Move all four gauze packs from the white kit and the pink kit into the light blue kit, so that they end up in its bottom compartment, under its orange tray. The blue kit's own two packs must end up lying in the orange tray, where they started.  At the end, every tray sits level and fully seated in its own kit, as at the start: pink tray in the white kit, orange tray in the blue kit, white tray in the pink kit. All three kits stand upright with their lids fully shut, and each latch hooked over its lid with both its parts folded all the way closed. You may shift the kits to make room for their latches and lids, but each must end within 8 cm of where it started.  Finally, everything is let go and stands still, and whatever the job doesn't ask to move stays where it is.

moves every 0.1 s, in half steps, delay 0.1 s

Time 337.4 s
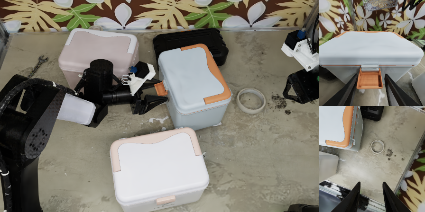C557 R582640350484593532591501542049 L506671374594522526527499404059

L496496498
L499494498
L500494500
L500496500
hold
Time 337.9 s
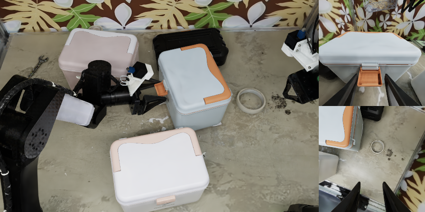C557 R582640350484593532591501542049 L506671374594522526527498404059

L500496500
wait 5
L500498500500500500475
L500498500500500500475
L500500500500500500486
L500500500500500500492
L500500500500500500492
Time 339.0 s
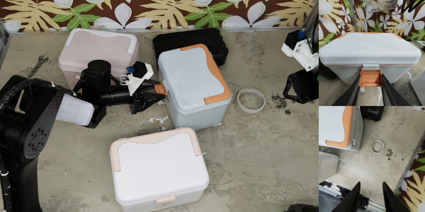C557 R582640350484593532591501542049 L506671374594521526527498404043

L500500500500500500492
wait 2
L497498499495500515490
L493496497491500531490
L493496497485500544490
L494494499485500552490
L492494503484500554490
L490494499485500556490
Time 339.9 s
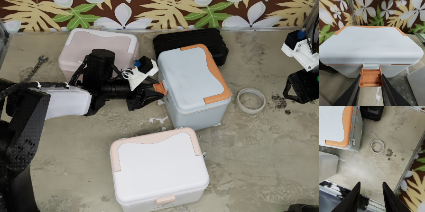C557 R582640350484593532591501542049 L504669374587544524527498404042

L487496498484498557490
L485496495484498557490
L485492495484498557490
L486494497484500557490
L490504499482500558490
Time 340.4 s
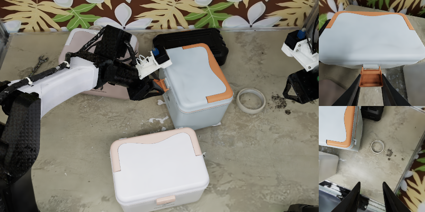C557 R582640350484593532591501542049 L504664374568571519529498404042

L488516500483502560490
L487520498482502563490
L487520498482500563490
L488518496483500560490
L487518494485500559490
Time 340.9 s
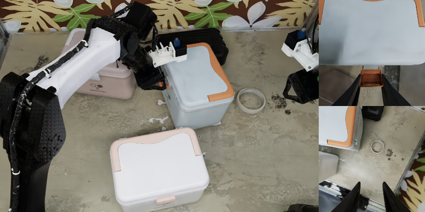C557 R582640350484593532591501542049 L505661375541591510529498404042

L483522484488498545490
L484524477491494531490
L483524473494492520490
L490518476496492512490
L500506477499494506490
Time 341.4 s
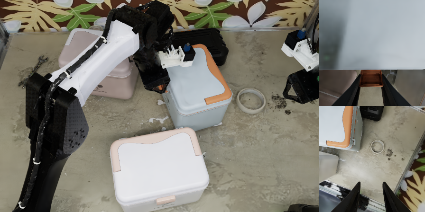C557 R582640350484593532591501542049 L503664372524597506532498405043

L503500475500494504490
L504500479
L504498483
L504498488
L505498490
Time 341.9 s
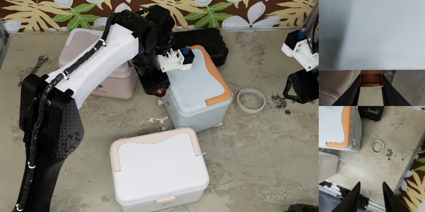C557 R582640350484593532591501542049 L503664370523597507535498406042

L505498490
L505498490
L505498492
L503500493
L502500496
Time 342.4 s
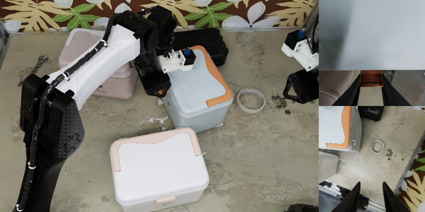C557 R582640350484593532591501542049 L503664369522597507535499406042

L499500498
hold
L499500498500502500518
L499500498500500500518
L497500499500500500513
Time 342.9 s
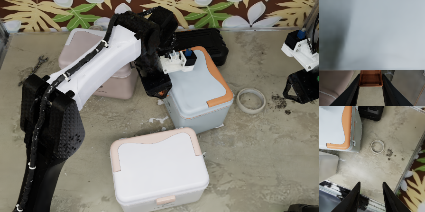C557 R582640350484593532591501542049 L504664368522597507534499406059

L495500503
L494502506
L496502505
L498502504
L498502504
L498502504503498486500
L499502503509498473500
L500498504515500460500
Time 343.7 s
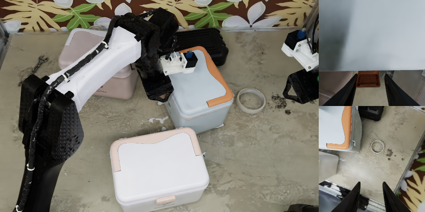C557 R582640350484593532591501542049 L502666367524597506534497406059

L514482515522500449500
L528476523526502444500
L533478527527504441500
L536480527527504441500
L533480527525504442500
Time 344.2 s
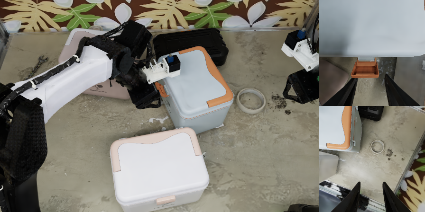C557 R582640350484593532591501542049 L500667365548586515535497406059

L533474527527502441500
L532468525526502439500
L529464524528502438500
L527460525528502438500
L526458524528502438500
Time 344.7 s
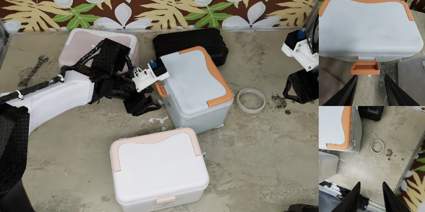C557 R582640350484593532591501542049 L501669366571567524535496406059

L525456522529502440500
L524452520529504440500
L522450520530504439500
L520450518525504454500
L517464516518504468500
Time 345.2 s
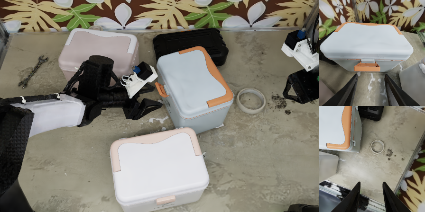C557 R582640350484593532591501542049 L502666367587539531535497406059

L516476514510504482500
L510494508504504488500
L508508505499502494500
L505512504
L502514503
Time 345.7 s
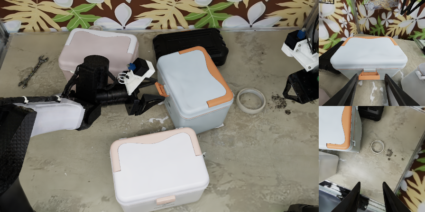C557 R582640350484593532591501542049 L504662368590531532534499406059

L501508502
hold
hold
hold
hold
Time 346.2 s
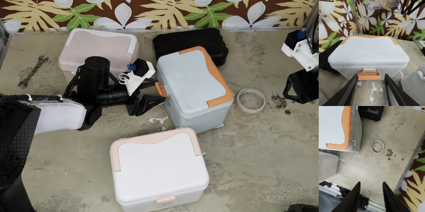C557 R582640350484593532591501542049 L504663368590530531533498406059

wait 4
L501508502
L503514505498498504500
L504518507499496506500
L504514510500494507500
L505506509501496506500
L504502507
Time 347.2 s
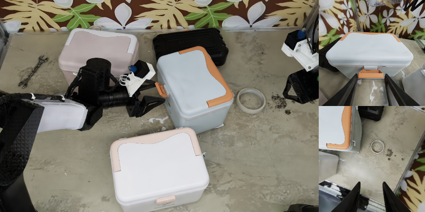C557 R582640350484593532591501542049 L504666369589532532535497407059

L504498507
L504496507
L504494507
L504494507
L504492507
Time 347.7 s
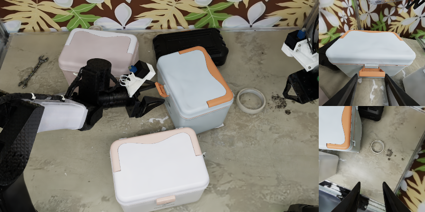C557 R582640350484593532591501542049 L503667369588534533536497407059

L506492506
L504496502
hold
hold
hold
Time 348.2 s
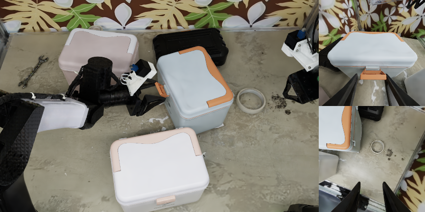C557 R582640350484593532591501542049 L504666370588534534536499407059

L502500499499500498475
L500500500499500498475
L500500500499500498486
L500500500500498500492
L500500500500500500492
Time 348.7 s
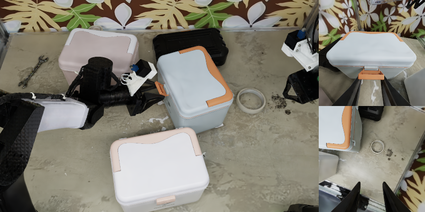C557 R582640350484593532591501542049 L504666370588534533536499407042

L500500500500498500492
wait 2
L495508496495500510490
L492518491488500522490
L487526487481500530490
L483534480476498538490
L481528477473498545490
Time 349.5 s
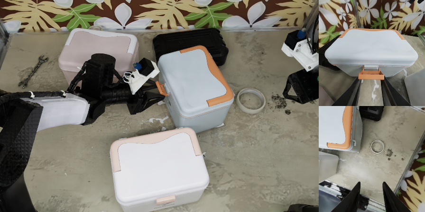C557 R582640350484593532591501542049 L504667370585542531535499406042

L481522477472498550490
L478516476472498553490
L474514476473498555490
L473514475473498555490
L472516477473498555490
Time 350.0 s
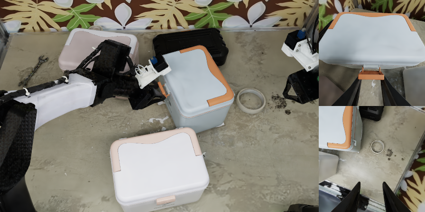C557 R582640350484593532591501542049 L504667370569568526537499407042

L472516477471498556490
L471516476471498556490
L471514476471498556490
L470512474471498556490
L469510472469498557490
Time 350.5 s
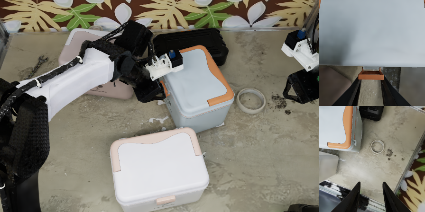C557 R582640350484593532591501542049 L504667370545588517537500407042

L465510470469498557490
L468508471470498554490
L469506470470500554490
L476506477475498544490
L480508479481498530490
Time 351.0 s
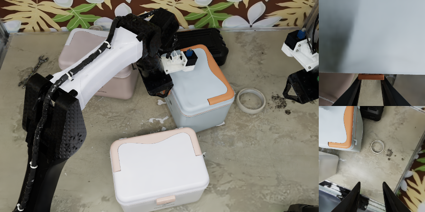C557 R582640350484593532591501542049 L505666372518598507536501407042

L482508478486498523490
L483506480489498516490
L488508484490498511490
L492510486493498507490
L496512490495498503490
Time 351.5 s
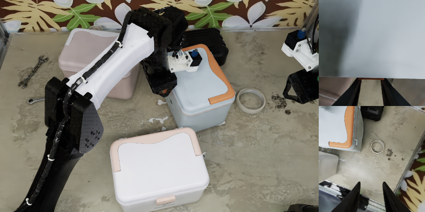C557 R582640350484593532591501542049 L505667372513599505536501407042

L496516490493498504490
L494520487493498504490
L494518487493498504490
L494518487493498504490
L492512486491498505490
L492512486491498505490
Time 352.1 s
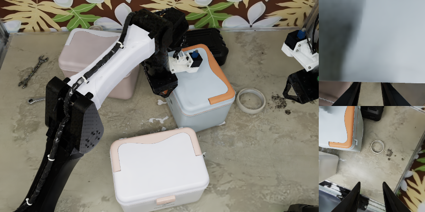C557 R582640350484593532591501542049 L505668372513599506536501407042

L492510486491498505490
L492510486491498505490
L492510486493498504490
L494510490493498504490
L492510491494498506490
L494510490496498505490
L492510491495498503490
L494510490495498503490
L494510490495498503490
L494510490495498503490
L494510490495498503490
L494510490495498503490
L494510490495498503490
L495510491498498497490
L495512491501498490490
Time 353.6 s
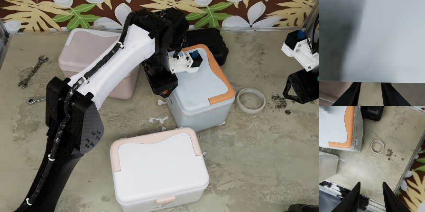C557 R582640350484593532591501542049 L505668372513599506536501407042

L496512493504500483490
L497512495505502481490
L498512497505502481490
L498510497506504480490
L500510496506504480490
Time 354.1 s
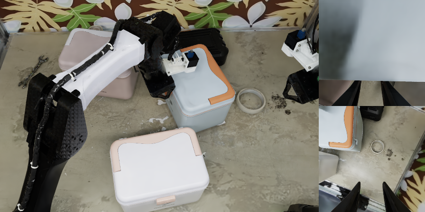C557 R582640350484593532591501542049 L506669371526596511538500407042

L500510496506504480490
L500510496506504480490
L500510496506506480490
L501510494508506479490
L501508494508506479490
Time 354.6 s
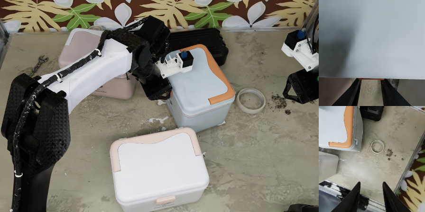C557 R582640350484593532591501542049 L507669372539591516538500407042

L501506494507506477490
L500506496508504479490
L501504494508504479490
L501504494507506477490
L499504494508506479490
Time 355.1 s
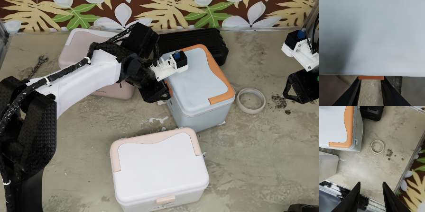C557 R582640350484593532591501542049 L507670372552583521538500407042

L499502494509506476490
L499502494509506476490
L497502492509506476490
L497502492509506476490
L497502492509504476490
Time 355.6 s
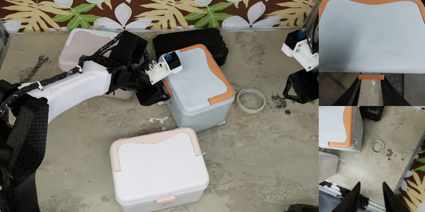C557 R582640350484593532591501542049 L507670372563573525538499407042

L502502492506504482490
L504502495504504488490
L505500497502504492490
L502500496503504493490
L502500496501504494490
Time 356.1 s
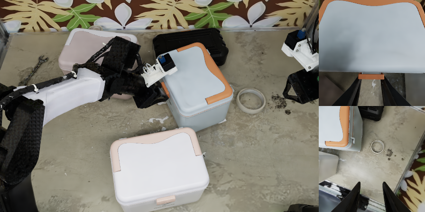C557 R582640350484593532591501542049 L506670372567569527538499408042

L504500495501504494490
L502500496501504494490
L503500493501504494490
L501500494
L501500494
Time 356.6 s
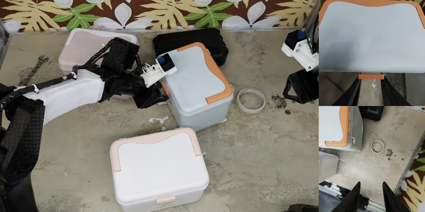C557 R582640350484593532591501542049 L506670372568568527538499407042

L501500494
L501500494
L500500496
L497504492495502508490
L496510490491502515490
L499508491490502518490
L501506494490502522490
L501506494490502522490
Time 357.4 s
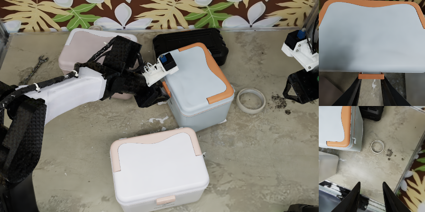C557 R582640350484593532591501542049 L507670372566571526537499407042

L504504495490502522490
L502504496492502517490
L502502496496502512490
L502504496495502508490
L505504497497502507490
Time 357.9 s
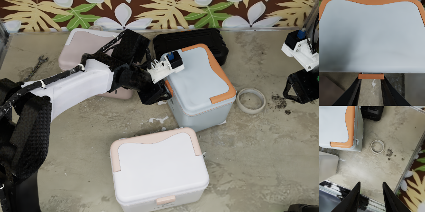C557 R582640350484593532591501542049 L509670373561576524537499407042

L506502499
L508504497
L508504497
L508504497
L508504497
